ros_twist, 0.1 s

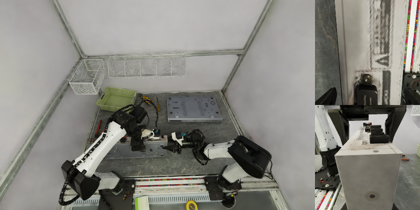R 178 27 177, -1 100 -2, 100 1 -2, 38. L 178 141 216, -1 -27 -96, -100 1 1, 87. Camera -111 64 885, 63 -1 -77, -3 -100 -2

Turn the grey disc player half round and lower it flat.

right_twist: {linear: {x: 0.000, y: 0.000, z: 0.000}, angular: {x: 0.00, y: 0.00, z: 0.00}}
right_gripper: {position: 0.031}
left_twist: {linear: {x: 0.028, y: 0.028, z: 0.139}, angular: {x: 0.15, y: -0.68, z: 0.23}}
left_gripper: {position: 0.088}
